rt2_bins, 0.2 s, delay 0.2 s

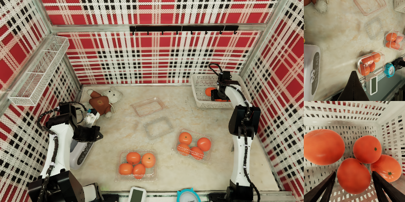R 586 -404 62, 39 -28 -87, -16 -96 24, 83. L 248 296 179, 27 -44 -86, -18 -90 40, 0. Camera -120 55 890, 64 0 -77, -1 -100 0

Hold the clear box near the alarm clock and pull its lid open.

0 128 128 137 127 125 127 29 130 116 124 125 133 125 255
